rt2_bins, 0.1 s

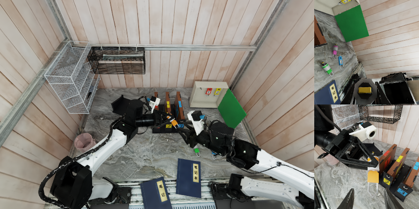R 216 -41 310, 67 67 -33, 67 -73 -12, 46. L 276 5 289, 18 -97 -19, -26 -23 94, 27. Camera -106 90 878, 62 -3 -78, -4 -100 1

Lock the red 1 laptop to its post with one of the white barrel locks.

0 128 128 128 127 128 127 130 128 128 128 128 128 128 255
